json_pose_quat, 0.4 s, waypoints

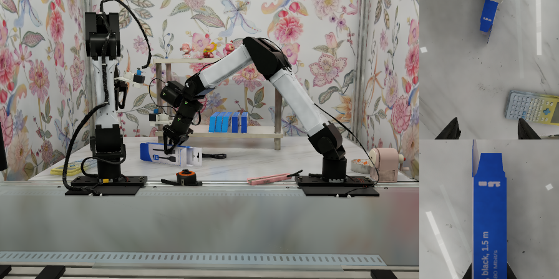R 248 175 46, 20 42 -88, 91 -41 1, 21. L 291 351 190, -3 -20 -98, -99 13 1, 54. Camera -1071 -17 333, 98 4 -19, 4 -100 -1
{"right": {"position": [0.248, 0.175, 0.046], "rotation": [0.127, -0.814, -0.528, -0.206], "gripper": 0.021}, "left": {"position": [0.291, 0.351, 0.190], "rotation": [0.080, 0.655, -0.749, 0.066], "gripper": 0.054}}

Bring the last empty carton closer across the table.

{"right": {"position": [0.248, 0.180, 0.046], "rotation": [0.135, -0.816, -0.521, -0.208], "gripper": 0.020}, "left": {"position": [0.290, 0.351, 0.190], "gripper": 0.053}}
